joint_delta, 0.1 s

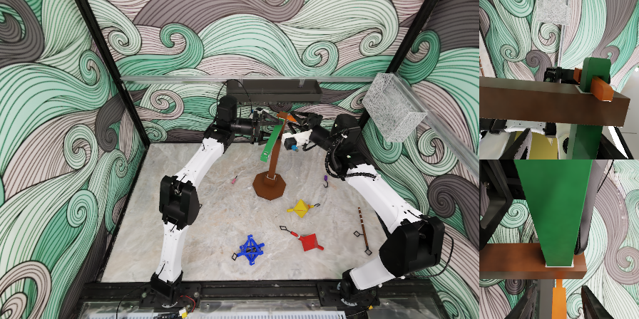R joints 14 90 81 8 -27 -90, 458 -115 402, 76 65 -1, 1 1 100, 45. L joints -24 126 124 0 76 -94, 421 -63 383, -17 -99 -1, 9 -2 100, 61. Camera -135 75 876, 65 -1 -76, -1 -100 1

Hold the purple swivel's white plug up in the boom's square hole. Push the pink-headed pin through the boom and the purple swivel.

R496499500499510500501 L503491516493502515501
